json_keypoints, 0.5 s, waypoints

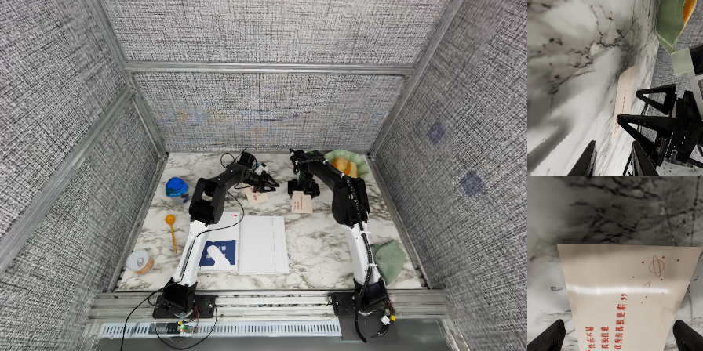R 439 -148 25, -2 -2 -100, -7 -100 2, 91. L 479 -25 43, -7 -89 -44, 2 -44 90, 31. Camera -141 52 868, 64 -2 -77, -2 -100 2
{"right": {"points": [440.8, -146.2, 144.7, 442.6, -93.0, 23.7, 434.8, -203.6, 25.7]}, "left": {"points": [487.4, 82.6, 95.5, 479.1, -36.0, 65.2, 478.2, -13.5, 19.9]}}

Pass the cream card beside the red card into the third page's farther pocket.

{"right": {"points": [439.8, -145.2, 160.1, 443.8, -92.2, 38.7, 434.3, -204.0, 41.5]}, "left": {"points": [488.9, 83.0, 98.1, 479.9, -36.8, 73.8, 481.5, -17.3, 28.1]}}
